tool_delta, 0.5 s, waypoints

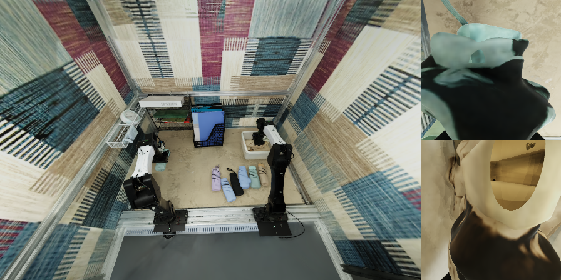R 365 810 620, -1 99 14, 4 14 -99, 46. L -329 734 413, -1 98 19, 100 0 3, 46. Camera 889, -1 78 63, 100 1 0

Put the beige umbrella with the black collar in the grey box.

R502484511506500500487 L500500500500500500487
